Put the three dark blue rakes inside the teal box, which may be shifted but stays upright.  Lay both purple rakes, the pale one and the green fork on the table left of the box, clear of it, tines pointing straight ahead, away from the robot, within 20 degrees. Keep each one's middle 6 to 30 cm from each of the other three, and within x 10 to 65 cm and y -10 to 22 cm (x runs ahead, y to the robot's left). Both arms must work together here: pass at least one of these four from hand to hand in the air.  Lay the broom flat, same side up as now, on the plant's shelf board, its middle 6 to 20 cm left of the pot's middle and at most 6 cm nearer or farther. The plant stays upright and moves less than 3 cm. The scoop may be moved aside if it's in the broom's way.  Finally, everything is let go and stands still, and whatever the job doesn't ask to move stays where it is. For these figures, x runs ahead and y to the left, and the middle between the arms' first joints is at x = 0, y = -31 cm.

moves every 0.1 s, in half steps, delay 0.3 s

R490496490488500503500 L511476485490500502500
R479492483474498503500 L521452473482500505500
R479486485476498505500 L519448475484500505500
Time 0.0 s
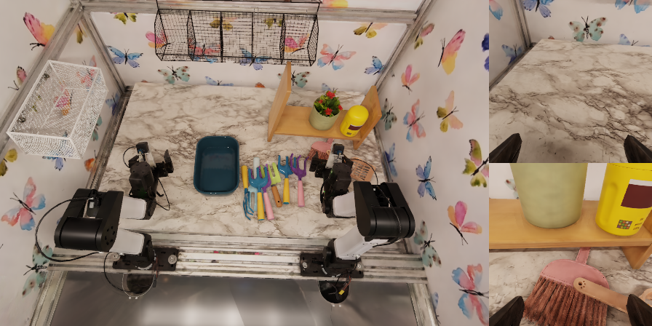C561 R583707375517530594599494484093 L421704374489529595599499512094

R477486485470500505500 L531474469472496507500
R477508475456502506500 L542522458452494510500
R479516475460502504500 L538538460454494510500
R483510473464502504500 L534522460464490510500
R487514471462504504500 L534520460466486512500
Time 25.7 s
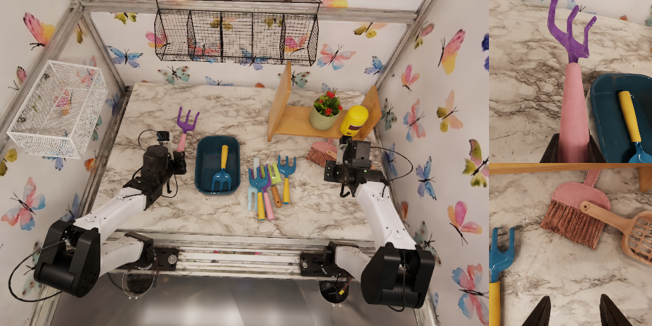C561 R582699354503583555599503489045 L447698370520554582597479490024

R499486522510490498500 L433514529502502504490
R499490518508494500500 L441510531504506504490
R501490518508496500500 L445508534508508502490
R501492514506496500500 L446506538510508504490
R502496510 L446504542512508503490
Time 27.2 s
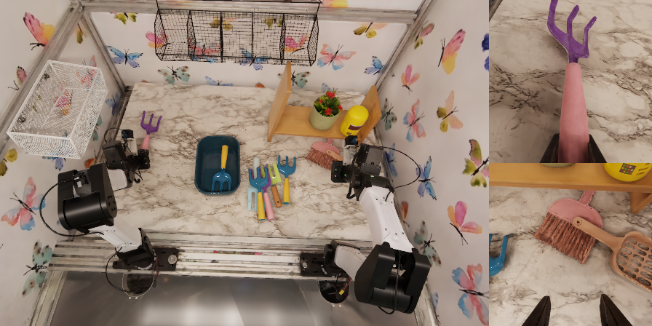C561 R585698357501578563600501498045 L405718383507561579599487501024

L487498521510506502490
L495494518510506502490
L499492518510506500490
L501498514510504500490
L501502512508504500490
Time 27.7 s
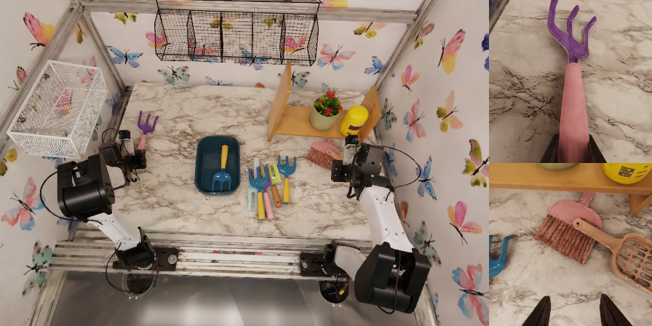C561 R585697358501578563600501498045 L401722385506560580599489500024

L500506510508504498490
L500508506506504498490
L502506504504504498520
L504504500502504498520
L504502500502502496515
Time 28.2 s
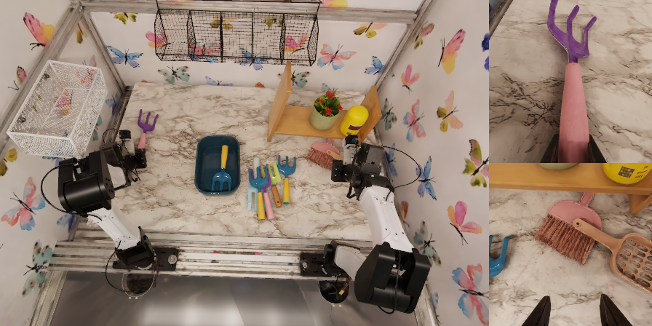C561 R585697358501578563600501498045 L401723387506557582600490499024

L504500500
L504502498
L506504498
L506504498
L504504498
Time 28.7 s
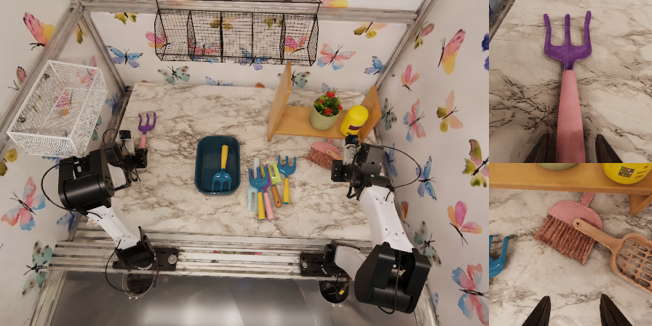C561 R585697358501578563600501498045 L400723388506556583600491499043

L502502496
hold
hold
L502502498
hold
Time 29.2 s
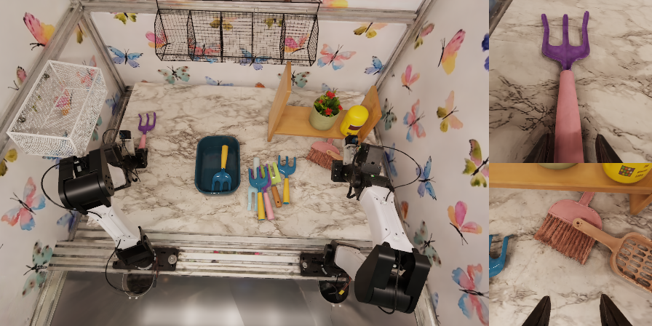C561 R585697357501578563600501498045 L401723388508555583599489498043

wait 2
L500482500
L500464500
L504448498498500502500
L508434500
L520440495498500502500
L530454491494500502500
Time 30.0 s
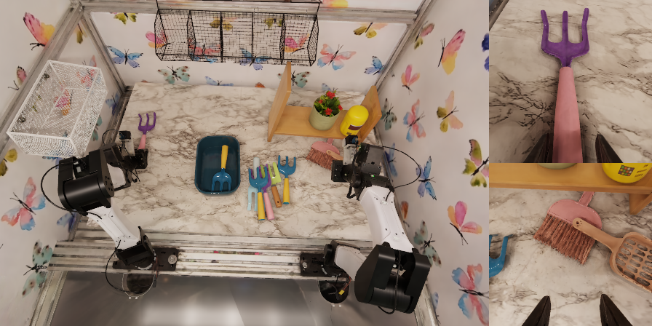C561 R585697357501578563600501498045 L401722387508556582599488498043

L551464478488500503500
L565468467484498503500
L570472459480496503500
L568480451478494503500
L566488447474492503500
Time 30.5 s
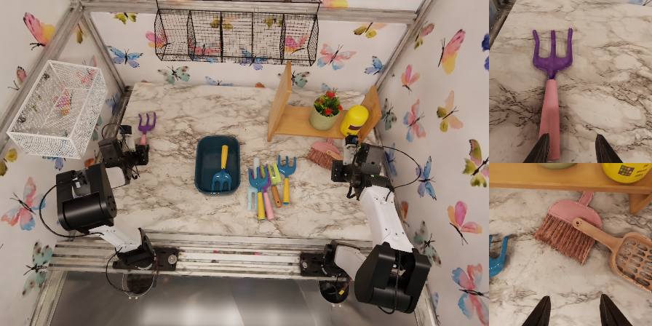C561 R585697357501578563600501498045 L407712385510557582599489496043

L562494445474490505500
L562494445474490505500
L560492445476488505500
L556488449478488507500
L556482453480486507500
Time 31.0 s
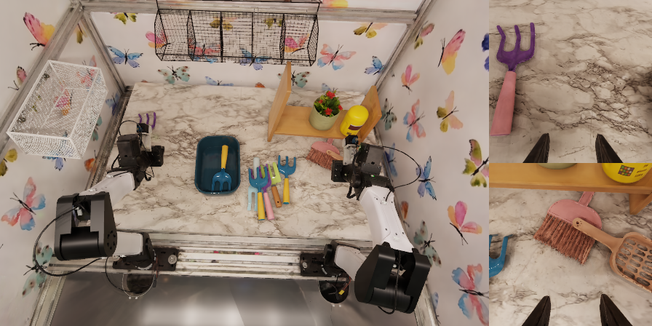C561 R585697357501578563600501498045 L424706378512564576599489493043

L556476457482486507500
L556474459484486507500
L554478460484486507500
L554480460484484509500
L552482460484484509500
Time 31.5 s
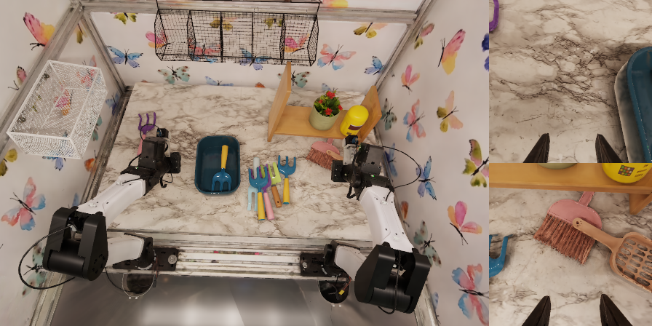C561 R585697357501578563600501498045 L441705369511573567599490494043

L554486460484486509500
L552492458484486511500
L552494458484486511500
L552492460484486511500
L552492462486484511500
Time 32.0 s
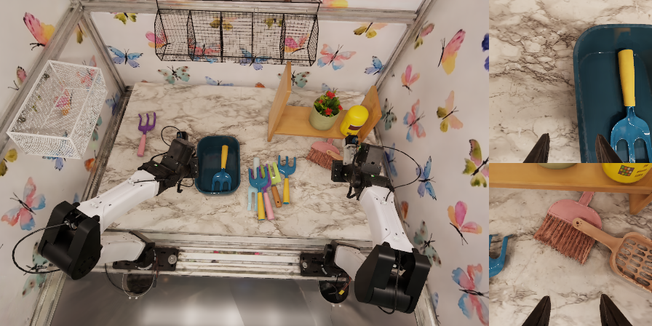C561 R585697357501578563600501498045 L457703361510580559599491495043

L552490462486486511500
L554492460486486511500
L554490460486488511500
L552490460488488511500
L552492458488490511500
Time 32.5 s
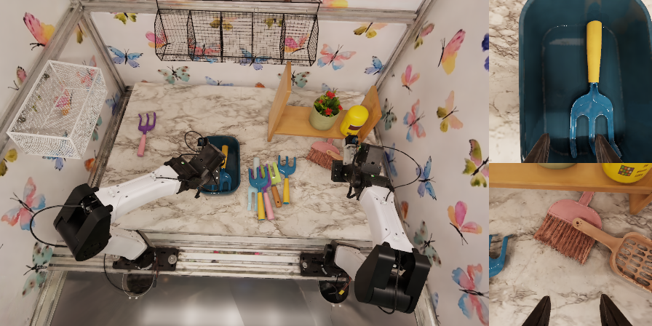C561 R585697357501578563600501498045 L474703353508586550600493497043

L552492458489490513500
L552492460489490513500
L554494460487492513500
L552496458487492513500
L552498454485494513500
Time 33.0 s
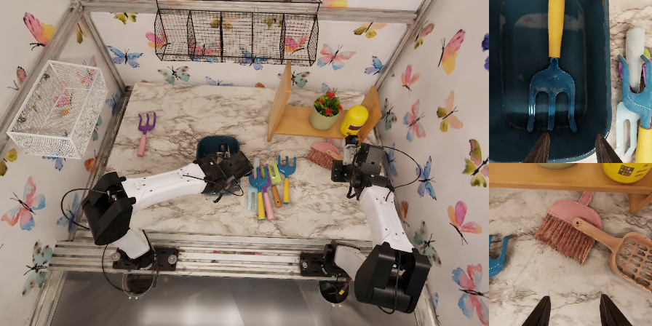C561 R585697357501578563600501498045 L490703345507590542600493499043

L552506450485494513500
L550510450485496513500
L542512452485496513500
L524508463489496513500
L515510467491496512493
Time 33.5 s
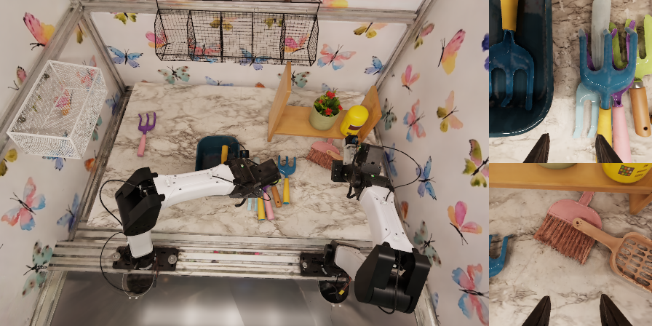C561 R585697357501578563600501498045 L506704338505594535600495501043

L507510472491496512493
L509512474493498512494
L507512476495500512500
L503508478494500510500
L501504482496500510500
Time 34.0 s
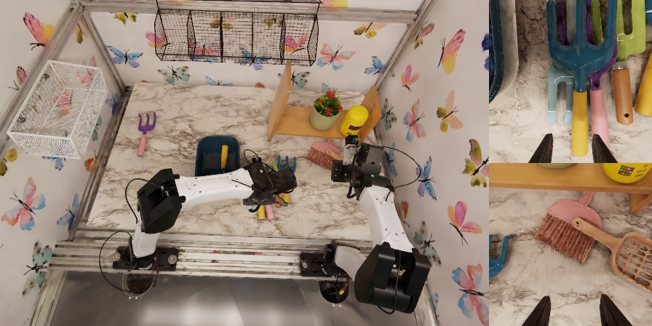C561 R585697357501578563600501498045 L515708332504596528600495503037

L499502484496500510500
L499502484498500510500
L499504484497502512500
L495504484499502512500
L491500488498502510500
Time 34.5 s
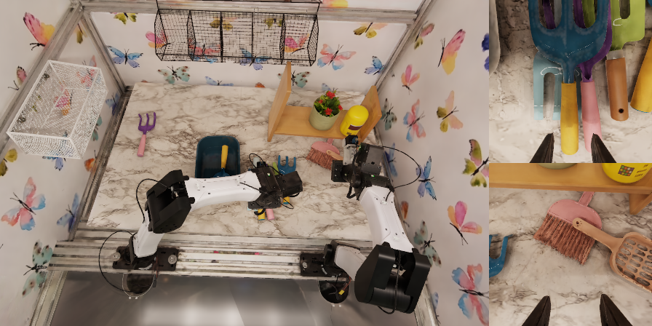C561 R585697357501578563600501498045 L518710330503597525600496504036

L486498491500500510500
L486496493500500510500
L486496493500500510500
L486496493500502510500
L486496495500502510500
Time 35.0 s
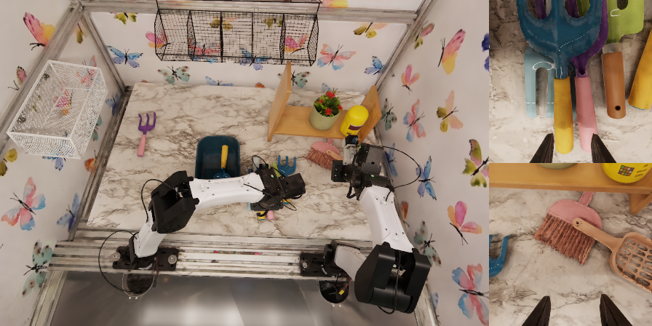C561 R585697357501578563600501498045 L520712329503597523600496504036

L490498496500502508500
L492498500502500506500
L494500502
L496500504
L500500504
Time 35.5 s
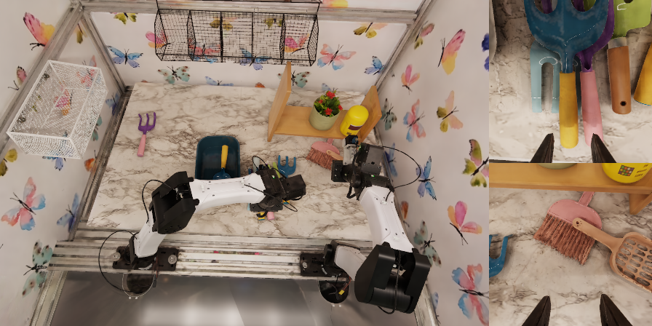C561 R585697357501578563600501498045 L519711327500597522600500503036

hold
hold
hold
hold
L496526490
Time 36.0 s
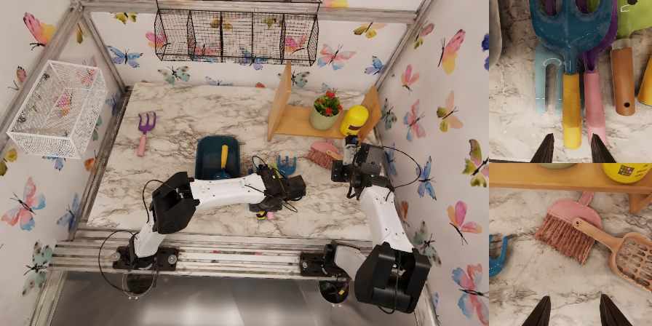C561 R585697357501578563600501498045 L518711328498597524600501503036

L491550480500496500500
L487570481
L491570486
L502558500502496494500
L504550506502498494500
L504536506
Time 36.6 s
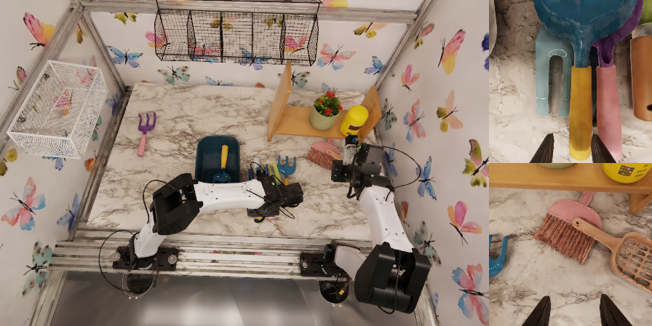C561 R585697357501578563600501498045 L516718325496597523600503504036

L502526506
L500516506
L496512504
L494510502498500500494
L492510502498500502494
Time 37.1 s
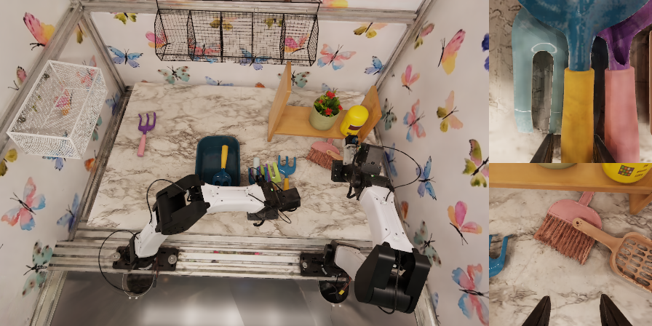C561 R585697357501578563600501498045 L517725325498597524600501505036

L492510500498500502488
L492508500498500502488
L492508500498500502488
L490508498498500502488
L492506498498500502494
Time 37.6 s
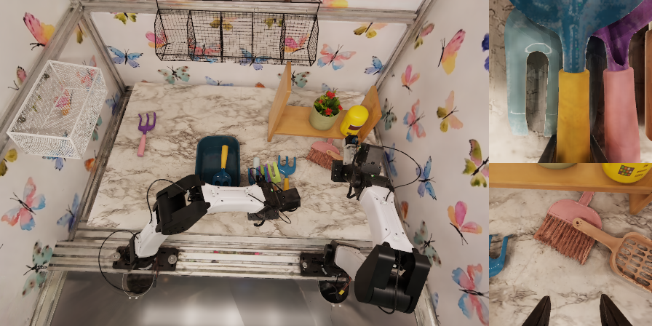C561 R585697357501578563600501498045 L518725325499597524600500505025

L492506498498500502494
L492488498498500504494
L490472498498500504504
L488430501
L486392505
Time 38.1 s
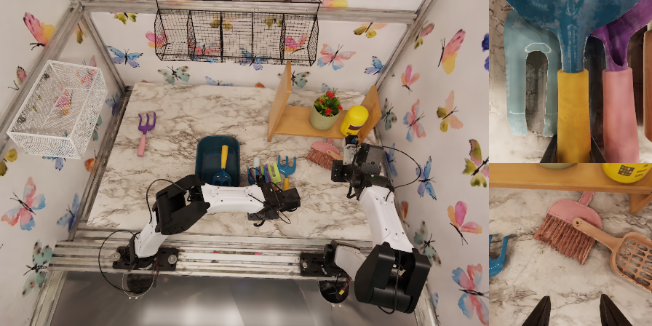C561 R585697357501578563600501498045 L518725325500597524600499505024

L487356519
L483332529502500492500
L483362521502502492500
L484406509500502494500
L492446494
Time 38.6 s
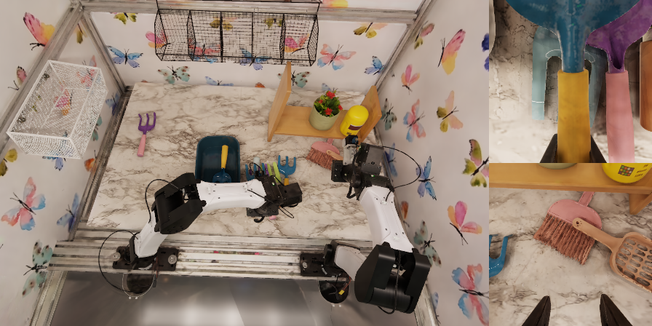C561 R585697357501578563600501498045 L515717327495597523600504506024

L498464492
L506464494500502494500
L510464496502502492500
L512466497502502490500
L510472498502502492500
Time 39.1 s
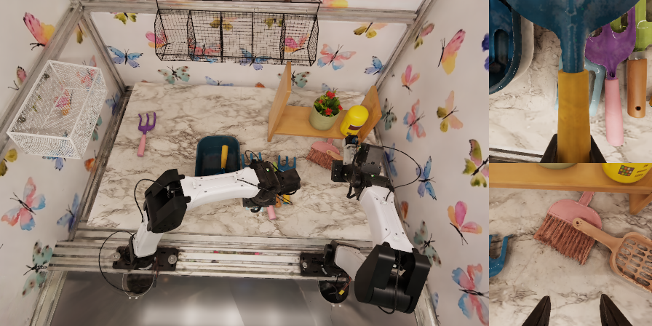C561 R585697357501578563600501498045 L512706330494597523600505507024

L506478498502502494500
L506488498
L504496498
hold
hold
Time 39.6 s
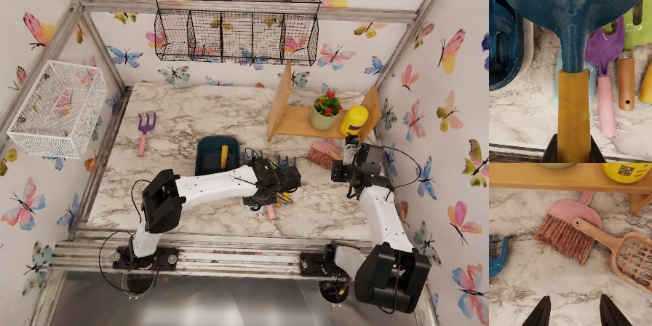C561 R585697357501578563600501498045 L513702330497597523600502506024

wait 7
L475498515498502500500
L447490528494504500500
L429486533492506500500
L418482544492506498500
L420486540492508498500
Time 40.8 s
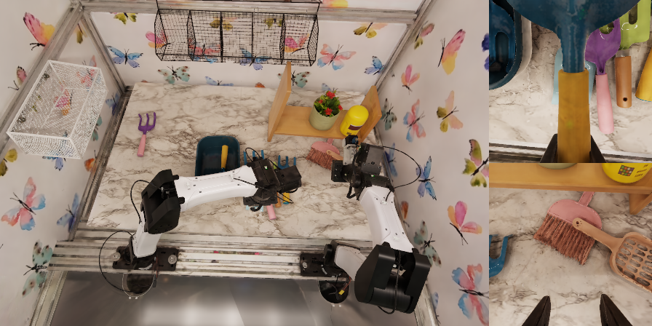C561 R585697357501578563600501498045 L512701329498597523600501504024

L425496533490510498500
L447502520492510500500
L470506509494508500500
L468508509494508500500
L457510514492508500500
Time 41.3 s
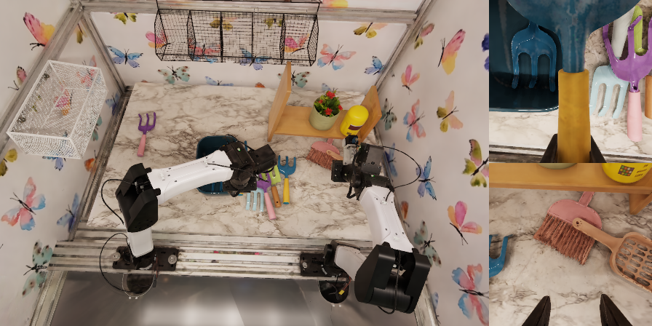C561 R585697357501578563600501498045 L497698338498598518600502503024

L433512527490508498500
L422510538490508498500
L424512535492510498500
L431520533492512498500
L433528529492512496500
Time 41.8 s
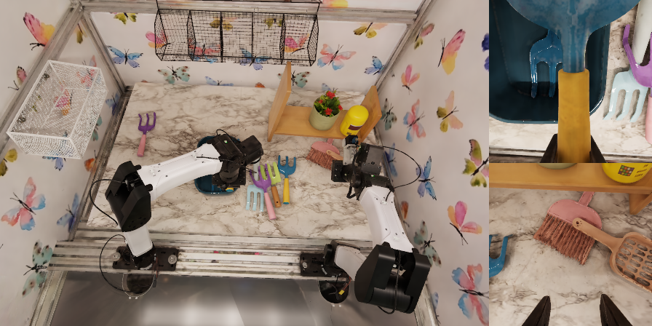C561 R585697357501578563600501498045 L490698341498599515600502499024

L449540522492512496500
L463548516494510496500
L484560507498508496500
L496564504500506496500
L502564504500504496500
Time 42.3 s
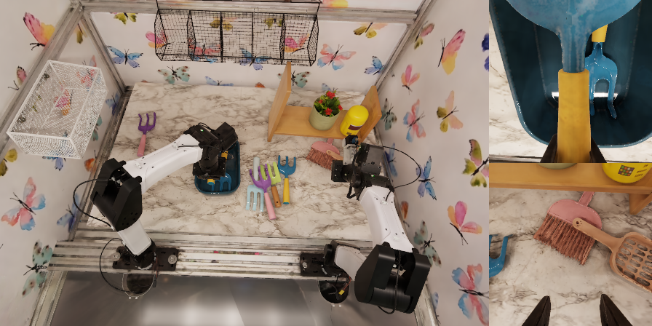C561 R585697357501578563600501498045 L474703349497600508600503496024

L504546508
L502546506
L500548504
L496550500
L496548498
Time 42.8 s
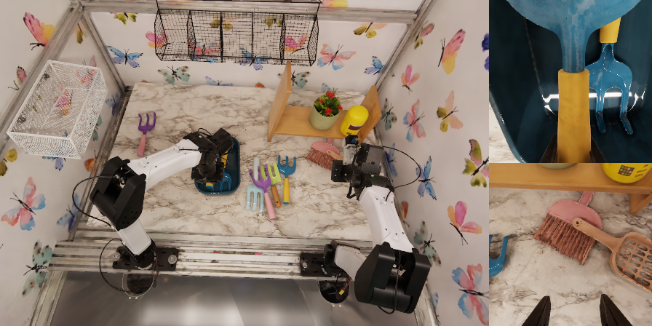C561 R585697357501578563600501498045 L473710349499600508600502492024

L496544498
L494542498
L494542498
L494544498
L494538498
